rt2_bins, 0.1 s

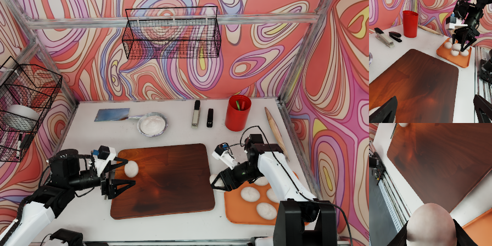R 220 -179 124, -4 69 -72, 61 -56 -57, 53. L 216 129 200, 38 -87 -32, -86 -46 22, 98. Camera -100 -99 854, 63 5 -78, 4 -100 -4

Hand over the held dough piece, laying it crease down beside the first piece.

0 132 135 134 138 135 122 225 133 122 129 121 127 124 1
